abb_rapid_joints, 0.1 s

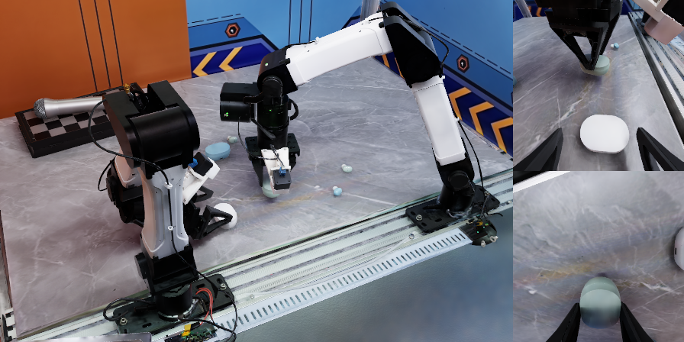R joints 59 117 90 -64 0 -105, 195 25 57, 0 0 -100, 27 96 0, 40. L joints 3 81 19 -20 66 84, 173 159 47, 10 -91 -40, -99 -10 -3, 76. Camera -623 446 790, 71 -34 -61, -42 -91 0
T_ROB_R: MoveAbsJ [59.2,116.6,90.3,-64.4,0.2,-105.0], vmax, fine, tool0;
T_ROB_R: g_MoveTo 40.0;
T_ROB_L: MoveAbsJ [2.6,81.2,18.5,-20.0,66.2,83.6], vmax, fine, tool0;
T_ROB_L: g_MoveTo 76.3;

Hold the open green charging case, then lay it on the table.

T_ROB_R: MoveAbsJ [58.2,103.3,80.5,-60.5,-2.0,-105.4], vmax, fine, tool0;
T_ROB_R: g_MoveTo 35.3;
T_ROB_L: MoveAbsJ [-8.4,79.7,24.2,-21.9,69.3,75.8], vmax, fine, tool0;
T_ROB_L: g_MoveTo 76.1;
